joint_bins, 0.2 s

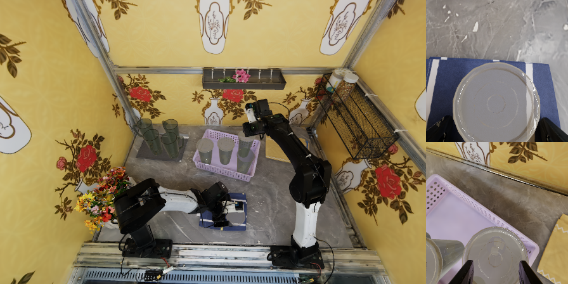R joints 20 118 116 -50 0 0, 510 -120 217, 58 22 -79, 35 -94 0, 46. L joints -58 98 42 1 21 29, 154 -40 23, -1 -63 -78, -100 3 -1, 87. Camera -120 16 883, 63 4 -78, 6 -100 -1

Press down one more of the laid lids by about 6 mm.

128 127 124 131 128 128 127 128 128 128 128 128 128 214
